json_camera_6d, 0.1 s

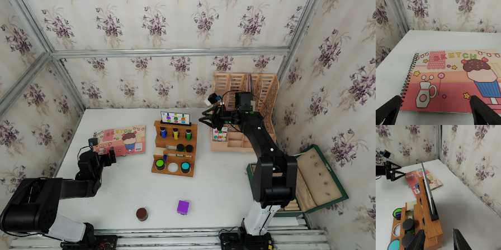R 68 -36 835, -85 -4 52, 40 -70 59, 33. L -413 121 921, -20 -47 86, 98 -11 17, 89. Camera 873, 0 -65 -76
{"right": {"position": [0.068, -0.036, 0.835], "rotation": [-0.345, -0.710, -0.614, 0.397, -0.703, 0.590], "gripper": 0.033}, "left": {"position": [-0.413, 0.121, 0.921], "rotation": [-0.013, -0.874, -0.486, 0.980, -0.107, 0.165], "gripper": 0.089}}

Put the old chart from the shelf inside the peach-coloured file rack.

{"right": {"position": [0.036, -0.038, 0.841], "rotation": [-0.381, -0.669, -0.638, 0.166, -0.728, 0.665], "gripper": 0.030}, "left": {"position": [-0.413, 0.121, 0.921], "rotation": [-0.013, -0.874, -0.486, 0.980, -0.107, 0.165], "gripper": 0.089}}
